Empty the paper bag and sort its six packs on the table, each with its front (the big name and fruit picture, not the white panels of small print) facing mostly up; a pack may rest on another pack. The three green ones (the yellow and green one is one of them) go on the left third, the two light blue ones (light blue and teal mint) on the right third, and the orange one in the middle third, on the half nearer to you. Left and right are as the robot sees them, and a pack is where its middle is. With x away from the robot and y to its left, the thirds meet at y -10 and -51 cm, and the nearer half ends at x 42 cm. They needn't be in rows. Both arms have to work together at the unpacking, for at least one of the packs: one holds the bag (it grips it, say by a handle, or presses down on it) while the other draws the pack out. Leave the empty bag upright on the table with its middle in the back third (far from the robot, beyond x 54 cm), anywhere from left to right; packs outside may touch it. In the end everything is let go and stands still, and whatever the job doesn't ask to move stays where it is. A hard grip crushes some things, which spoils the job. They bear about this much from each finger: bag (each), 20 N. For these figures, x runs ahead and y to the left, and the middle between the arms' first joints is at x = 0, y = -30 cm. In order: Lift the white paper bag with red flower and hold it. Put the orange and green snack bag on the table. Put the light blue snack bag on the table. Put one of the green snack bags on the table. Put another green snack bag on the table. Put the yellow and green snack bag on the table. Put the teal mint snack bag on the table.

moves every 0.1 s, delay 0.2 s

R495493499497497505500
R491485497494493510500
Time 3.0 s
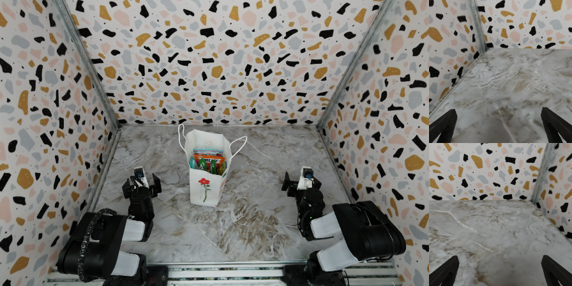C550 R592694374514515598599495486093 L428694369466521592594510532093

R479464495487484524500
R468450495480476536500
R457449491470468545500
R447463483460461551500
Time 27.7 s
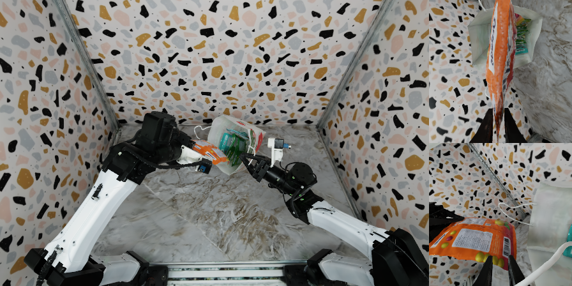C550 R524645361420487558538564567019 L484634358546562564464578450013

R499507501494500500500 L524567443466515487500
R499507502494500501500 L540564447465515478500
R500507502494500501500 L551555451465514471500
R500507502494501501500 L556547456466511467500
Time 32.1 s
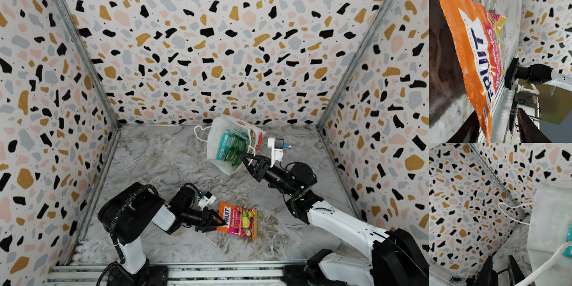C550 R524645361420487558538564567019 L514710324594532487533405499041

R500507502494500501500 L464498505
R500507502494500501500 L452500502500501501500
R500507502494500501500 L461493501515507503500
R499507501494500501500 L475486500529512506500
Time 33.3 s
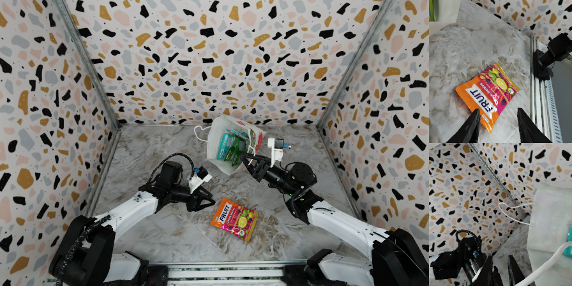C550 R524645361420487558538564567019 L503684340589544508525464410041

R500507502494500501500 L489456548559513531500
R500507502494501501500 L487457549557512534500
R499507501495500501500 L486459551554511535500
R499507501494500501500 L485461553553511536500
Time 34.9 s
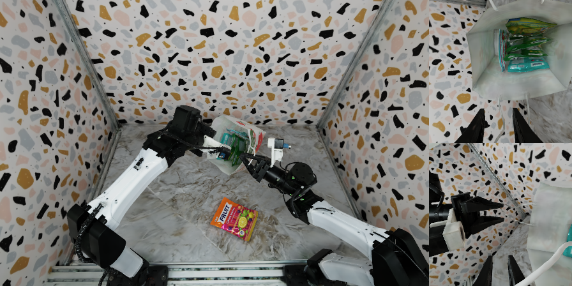C550 R524645361420487558538564567019 L501643380552557564467582454031

R499507501494500501500 L501501502
R500507502494500501500
R500507502494500501500
R500507502494500501500
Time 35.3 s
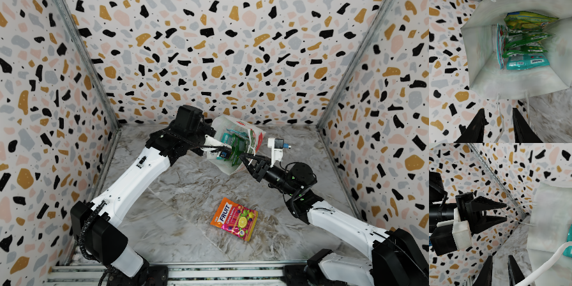C550 R524645361420487558538564567019 L501644381549558565466582453031

R499507501494500501500 L506506506
R499507501494500501500 L512512514500501499500
R499507501494500501500 L522523528
R500507502494501501500 L531529540502502498500
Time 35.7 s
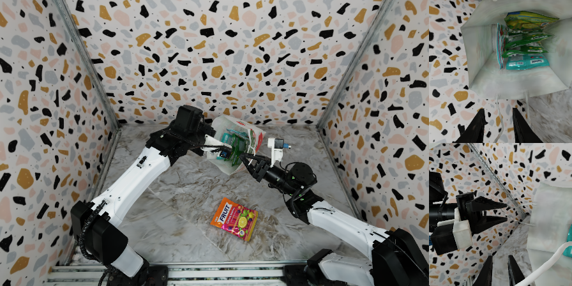C550 R524645361420487558538564567019 L502645382549558565467581452031

R500507502494501501500 L535529545503502497500
R500507502494500501500 L536525546504502496500
R499507501494500500500 L532517542505500494500
R499507501495500501500 L530512539506498493500
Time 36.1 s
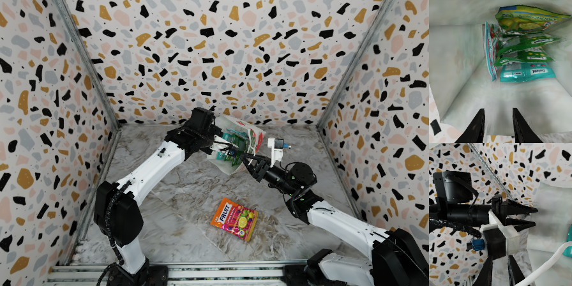C550 R524645361420487558538564567019 L509659393548562562465578449031

R500507502494500501500 L525510534505496493500
R500507502494500501500 L522509532505495493500
R500507502494501501500 L518507528504496495500
R499507501494500501500 L515504524504497496500
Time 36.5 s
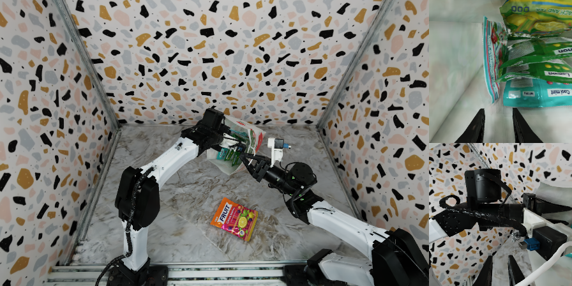C550 R524645361420487558538564567019 L518668404548560564468580448031

R499507501495500500500 L515503521504498497500
R499507501495500500500 L516507519503500497500
R499507501495500500500 L515508519503500498500
R499507501495500500500 L516507519503500498500
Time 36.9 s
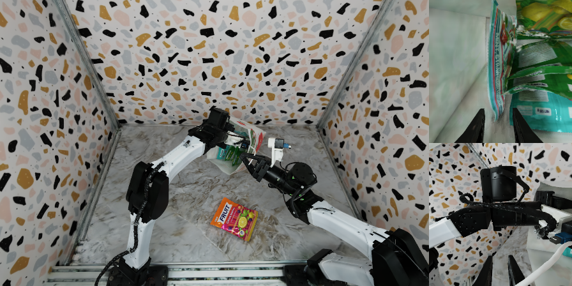C550 R524645362420487558538564566019 L522672411547559566472581448031

R499507501495500500500 L514503516504500498500
R499507501495500500500 L513500513504501497500
R499507500494499500500 L511496509504501497500
R498507500495499500500 L509494507504501497500
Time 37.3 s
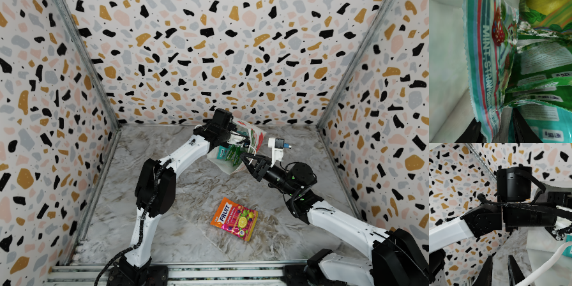C550 R525645362420487559538564566019 L524676415546559566471580448031

R498508499495499500500 L508494506503501497495
R498508499495499500500 L507494505503501497495
R498508499495499500500 L507493505503501497494
R498508499495499500500 L507493504503501497494
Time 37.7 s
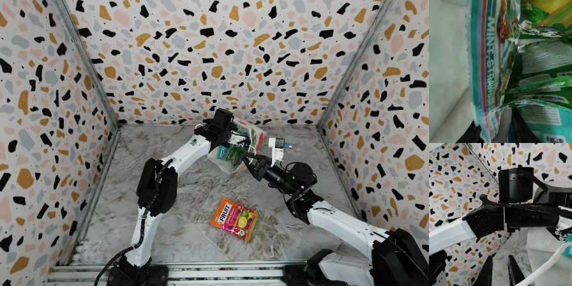C550 R525645362421487559539565566019 L525677416546559566471580448028

R498508499495499500500 L507493503503501497494
R497508499495498500500 L506494503503501497494
R497508499495498500500 L506494502503501497494
R497508498495498500500 L505494502502501497494
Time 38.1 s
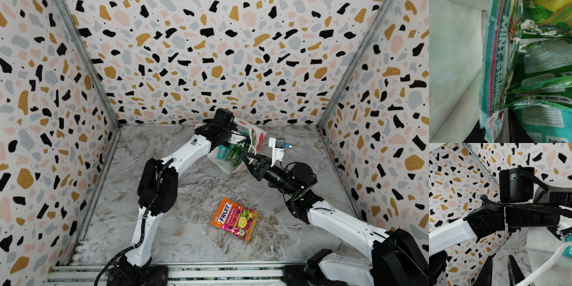C550 R525645362421487560539565566019 L525677417546559567472581448020

R497508498495498499500 L504495501502501497494
R496509498495498499500 L504495501501500498494
R496508498495497499500 L503495500501500498495
R496509498495497499500 L502495500
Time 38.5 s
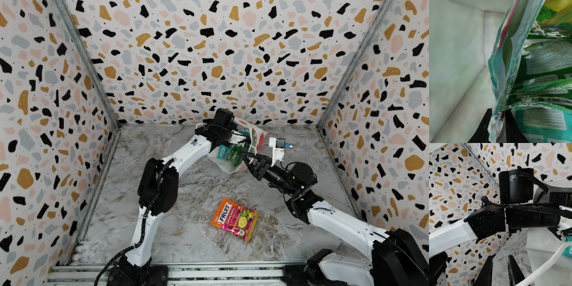C550 R525645362421487560539565565019 L526677417547558567472582450014

R496509498495497499500 L502495500
R496508497495497499500 L502495500501500498507
R496509498495497499500 L502495500
R496509498495497499500 L502495500
R496509498495497499500 L502495500
R496509497495497499500 L502495500
R496509497495497499500 L502495500
R496509497495497499500 L502495500
R496508498495497499500 L502496500
R496509498495497499500 L501496500
R496509497495497499500 L500494498
R496509497495497499500 L499492497
R496508497495497499500 L495487492
R496509497495497499500 L491483487500501500500
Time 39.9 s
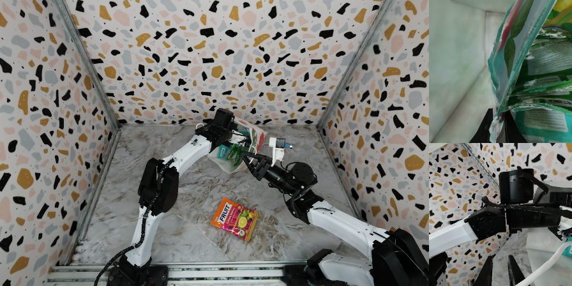C550 R525645363421487560539565565019 L526677417547557567473582450013

R496508497495497499500 L485474480
R496508497495497499500 L479466473500502503500
R497508498495498500500 L473455464500503505500
R497507499495498500500 L469450458501504506500
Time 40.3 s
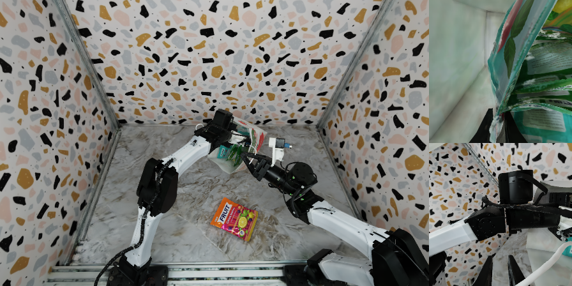C550 R525645362421487560539565566019 L525676416548556568475582449013

R497507499495498500500 L461446448501505507500
R497507498495498500500 L456446441500506507500
R497507499495499500500 L450452435499506508500
R498506500495499500500 L445465434498506510500
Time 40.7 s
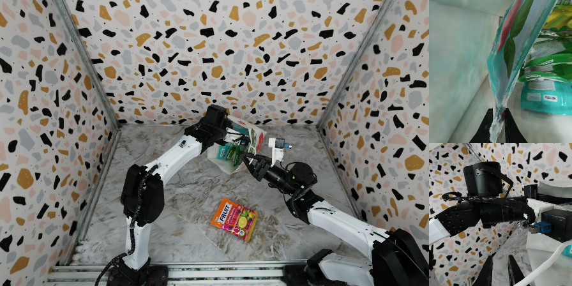C550 R525645362420487559538565566019 L519660407549553569475585453013

R498506500495499501500 L443469435499506509500
R499506500495500501500 L440472434499505508500
R499505500495500501500 L439479434497503507500
R499505501495500501500 L439486433494502508500
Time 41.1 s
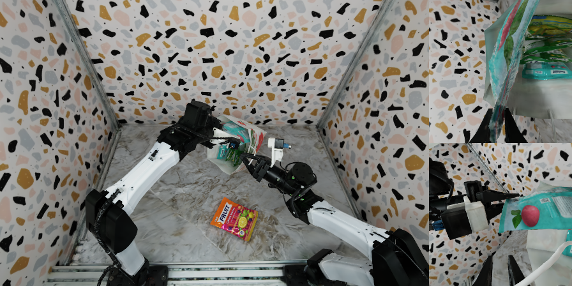C550 R525645362420488559539564566019 L507640387554549569476587457013

R499505501495500501500 L440513432480496509500
R499505501495500501500 L439543431466489512500
R499505501495500501500 L439572429451483513500
R500505501495500501500 L438583427443479513500
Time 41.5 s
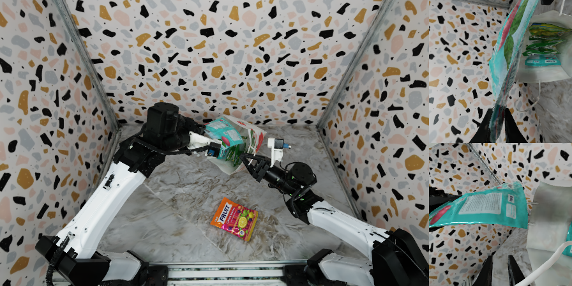C550 R524645362420488559539564566019 L493624368557543570482589459013

R500505501495500501500 L443581423441475510500
R500505501495500501500 L451574417441473507500
R500505501495500501500 L468569414442470502500
R500505501495500501500 L482569412441468499500
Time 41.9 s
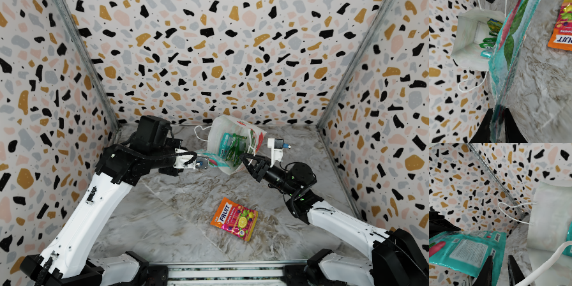C550 R524645362420488558539564566019 L481638351546570555494564423013

R500505501495500501500 L502571413440464494500
R500505501495500501500 L514567416440460491500
R500505501495500501500 L506551438455468497500
R500505501495500501500 L492533463470478503500
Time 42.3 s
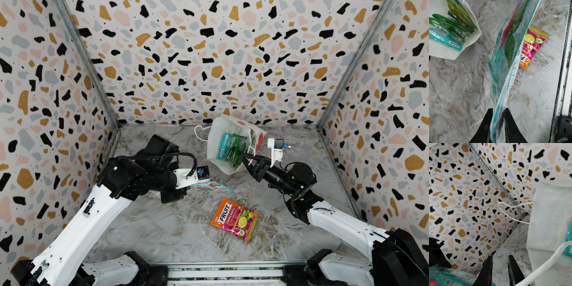C550 R524645362420488558539564566019 L484652330546584530524521405013

R500505501495500501500 L482519485484487507500
R500505501495500501500 L479518489489494509500
R500505501495500501500 L478520488491499511500
R500505501495500501500 L477520488492501512500
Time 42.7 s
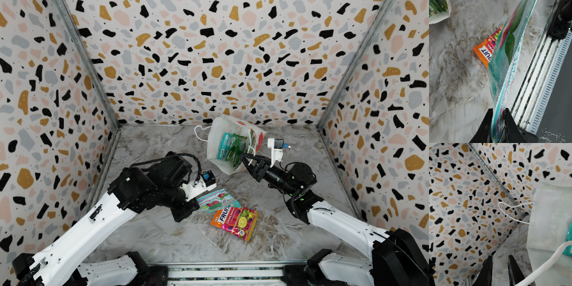C550 R524645362420488558539564566019 L490658320549585518545493411013

R500505501495500501500 L478520486493502512500
R500505501495500501500 L480518485493503512500
R500505501495500501500 L482515486494503510500
R500505501495500501500 L485510489495502508500
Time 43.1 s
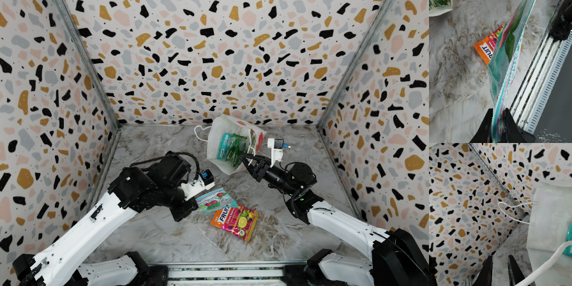C550 R524645361420488558539564566019 L489659320547586517548491413013

R500505501495500501500 L488508492496501507500
R500505501495500501500 L492506493497501505500
R500505501495500501500 L495503496498500503500
R500505501495500501500 L498502498
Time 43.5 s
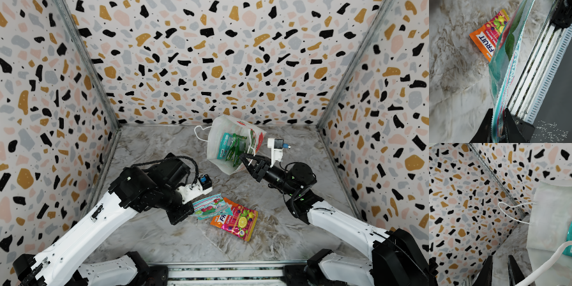C550 R524645361420488558539564566019 L485662318543590513546491412013

R500505501495500502500
R500505501495500502500
R500505502495500501500
R500505502495500501500
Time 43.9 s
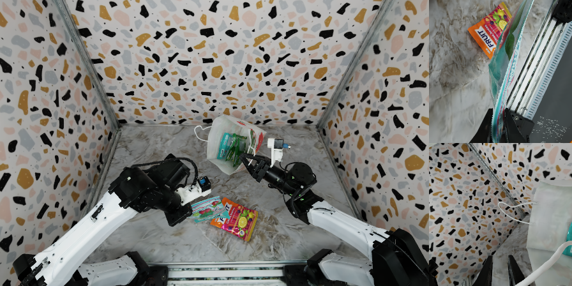C550 R524646361420488558539564566019 L484662317541591512546491412013

R500505501495500502500 L520511484489486493500
R500505501495500502500 L538523467477473487500
R500505502495500501500 L555531461470464480500
R500505502495500501500 L564526468468458475500
R500505501495500502500 L574519484471459471500
R500505501495500502500 L581513494474462468500
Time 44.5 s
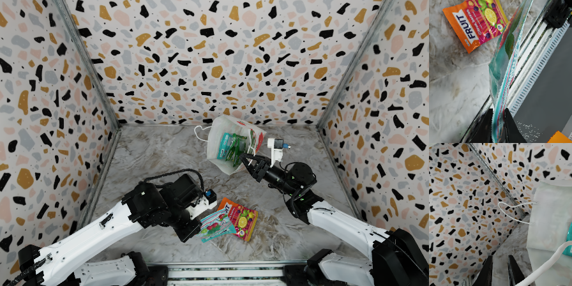C550 R524646361420488558539564566019 L492673305543590502560473425013

R500505502495500502500 L587509508479469466500
R500505502495500502500 L592507517483475465500
R500505502495500502500 L595503529490482463500
R500505502495500502500 L598498536495487461500
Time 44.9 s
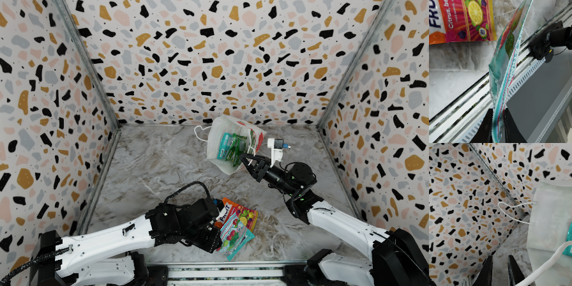C550 R524646361420488558539564566019 L510687301558581499574447458013

R500505502495500501500 L599492540499492459500
R500505501495500502500 L599487542502494458500
R500505501495500502500 L597484543504495457500
R500504502495500502500 L595481544505495457500
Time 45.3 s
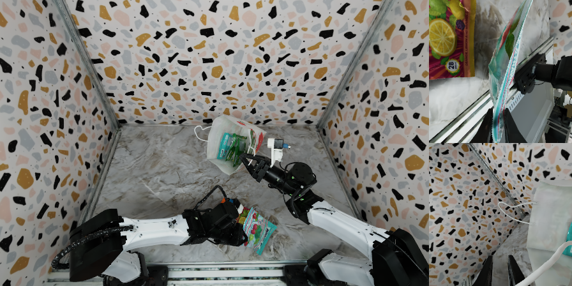C550 R524646361420488558539564566019 L535700310574567502566429475013

R500505502495500501500 L592482545505495459500
R500505502495500501500 L588484545505495460500
R500505502495500502500 L582482543501491466500
R500505502495500502500 L577481540497486471500
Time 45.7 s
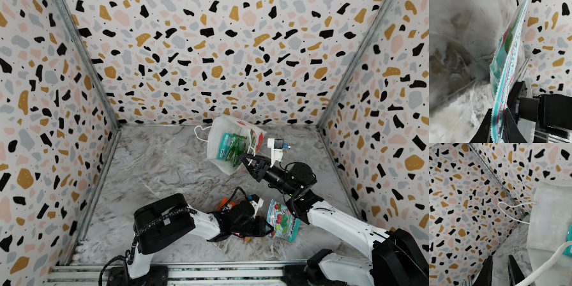C550 R524646361420488558539564566019 L562708321590543507543413478013

R500505502495500502500 L564476531486475485500
R500505502495500502500 L555475524477465497500
R500505502495500502500 L537483514478469501500
R500505502495500502500 L522497513483476502500
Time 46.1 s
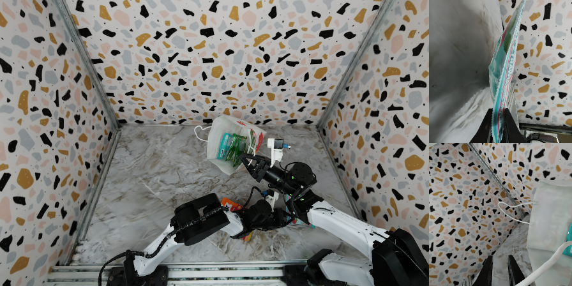C550 R524646361420488558539564566019 L585710333594528519530405490013

R500505502495500502500 L505514515489483502500
R500505502495500502500 L497523517494488502500
R500505502495500502500 L499511514497492499500
R500505502495500502500 L501502511500495498500
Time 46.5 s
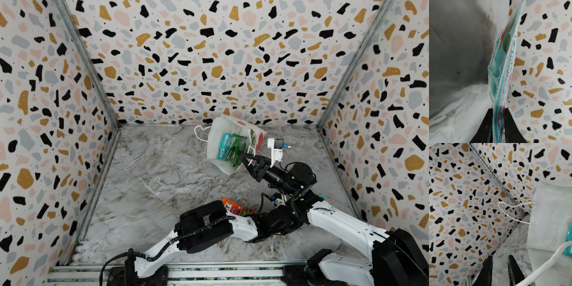C550 R524646361420488558539564566019 L593709332588535532533406511013

R500505502495500502500 L501501510501496499500
R500504502495500502500 L501501510501496499500
R500504502495500502500 L501501510501496499500
R500505502495500502500 L501500510501496499500
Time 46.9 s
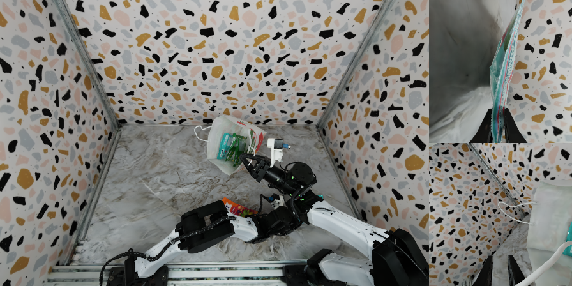C550 R524646361420488558539564566019 L592710333588535533533406514013

R500505502495500502500 L501500509501497499500
R500504502495500502500 L500500507
R500505502495500502500 L500500505
R500504502495500502500 L500500502
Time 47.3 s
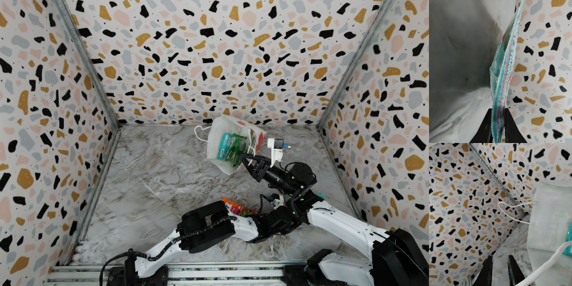C550 R524646361420488558539564566019 L593711334587535535532406514013

R500504502495500502500
R500504502495500502500
R500505502495500502500
R500504502495500502500 L500499500500500500529
